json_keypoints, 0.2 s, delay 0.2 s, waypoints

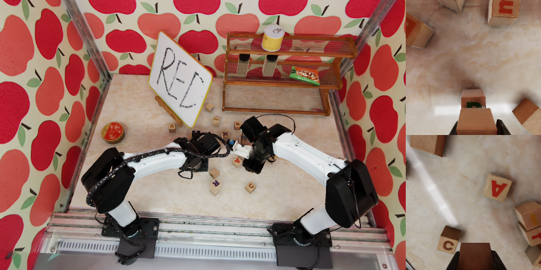R 225 -123 98, 4 13 -99, 90 -44 -2, 29. L 237 83 67, 31 -2 -95, -3 -100 1, 30. Camera -149 27 955, 50 3 -86, 5 -100 -1
{"right": {"points": [220.0, -138.4, 216.9, 203.2, -112.0, 98.5, 247.4, -133.3, 97.6]}, "left": {"points": [199.7, 84.8, 181.4, 236.3, 57.6, 67.6, 237.6, 107.5, 67.1]}}

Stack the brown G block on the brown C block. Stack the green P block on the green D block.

{"right": {"points": [168.9, -145.6, 212.2, 168.2, -118.0, 94.0, 195.8, -141.4, 93.9]}, "left": {"points": [201.6, 85.1, 173.2, 242.1, 66.2, 60.4, 242.2, 102.7, 60.2]}}
